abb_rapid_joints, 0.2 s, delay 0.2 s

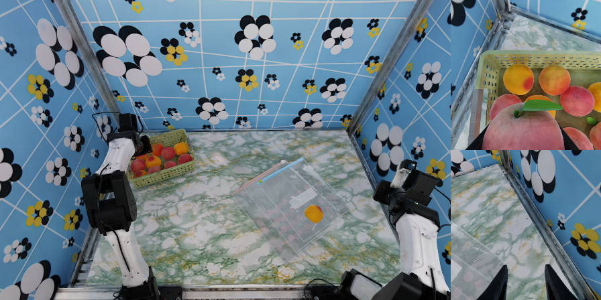R joints -33 62 47 -26 -4 -4, 287 -473 189, 66 -35 -66, -46 -89 0, 39. L joints 11 117 99 -37 -5 -9, 516 421 138, 53 19 -82, 36 -93 1, 60. Camera -108 61 884, 64 0 -77, -1 -100 -1
T_ROB_R: MoveAbsJ [-32.8,62.1,47.0,-25.9,-4.3,-3.7], vmax, fine, tool0;
T_ROB_R: g_MoveTo 38.8;
T_ROB_L: MoveAbsJ [10.8,116.8,98.8,-37.2,-4.9,-9.1], vmax, fine, tool0;
T_ROB_L: g_MoveTo 59.8;

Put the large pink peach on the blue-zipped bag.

T_ROB_R: g_MoveTo 38.2;
T_ROB_L: MoveAbsJ [10.9,114.4,99.0,-37.0,-5.0,-8.9], vmax, fine, tool0;
T_ROB_L: g_MoveTo 54.9;
